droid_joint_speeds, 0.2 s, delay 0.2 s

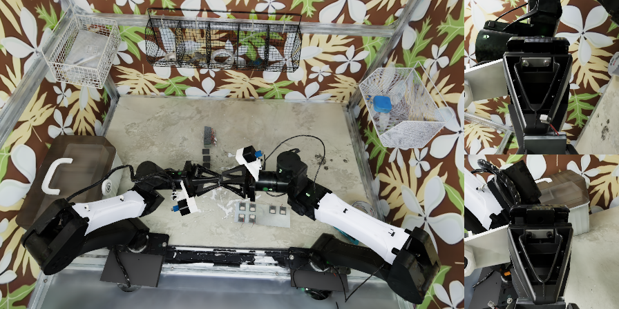R joints 49 60 37 13 -38 9, 142 22 282, 3 99 -15, 96 -7 -27, 31. L joints -35 59 13 63 52 61, 143 44 272, 3 -99 16, -28 -16 -95, 22. Camera -169 -16 926, 52 3 -85, 9 -100 2

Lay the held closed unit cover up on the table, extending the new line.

[0.02, 0.00, 0.00, 0.01, 0.02, 0.01, 0.52, -0.02, -0.05, -0.02, -0.05, -0.03, 0.01, 0.91]
